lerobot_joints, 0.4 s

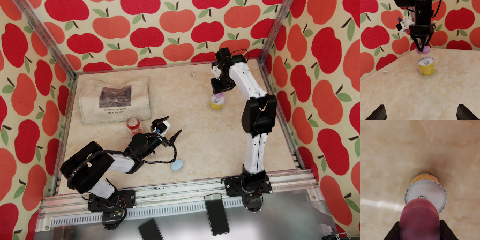R joints 8 119 111 -72 -2 -3, 433 -235 135, 18 6 -98, 20 -98 -3, 41. L joints -46 90 18 70 6 10, 258 5 156, 61 -79 -3, -78 -60 -18, 77. Camera -164 3 977, 48 -3 -88, -10 -99 -2
{"right_j1.pos": 8.3, "right_j2.pos": 118.5, "right_j3.pos": 110.6, "right_j4.pos": -72.3, "right_j5.pos": -2.3, "right_j6.pos": -3.3, "right_grip.pos": 44, "left_j1.pos": -46.3, "left_j2.pos": 90.0, "left_j3.pos": 18.2, "left_j4.pos": 70.4, "left_j5.pos": 5.6, "left_j6.pos": 10.3, "left_grip.pos": 84}

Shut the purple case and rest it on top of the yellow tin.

{"right_j1.pos": 7.7, "right_j2.pos": 119.1, "right_j3.pos": 109.9, "right_j4.pos": -71.6, "right_j5.pos": -1.3, "right_j6.pos": -3.1, "right_grip.pos": 32, "left_j1.pos": -46.3, "left_j2.pos": 90.0, "left_j3.pos": 18.2, "left_j4.pos": 70.4, "left_j5.pos": 5.6, "left_j6.pos": 10.3, "left_grip.pos": 85}
